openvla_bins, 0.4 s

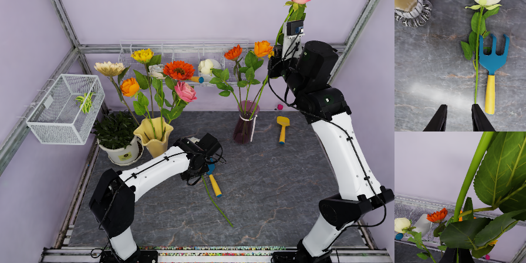R 238 -246 654, -12 -76 64, 99 -17 -1, 5. L -19 155 857, -5 34 94, 94 -30 16, 27. Camera 889, 0 -64 -77

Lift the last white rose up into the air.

118 112 139 145 129 109 0 155 125 152 94 132 123 76
